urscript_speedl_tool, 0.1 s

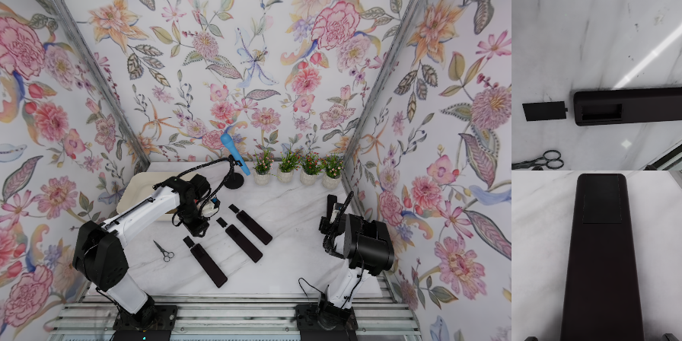R 352 857 481, 22 57 79, 96 0 -26, 72. L -224 730 371, 4 100 -6, 70 -7 -71, 60. Camera 870, 0 73 68, 100 0 0

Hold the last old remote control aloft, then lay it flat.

speedl(in_tool([0.009, -0.009, -0.001, 0.05, 0.01, 0.00]), a=5) # right
rq_move(169) # right
speedl(in_tool([0.000, 0.000, 0.000, 0.00, 0.00, 0.00]), a=5) # left
rq_move(32) # left
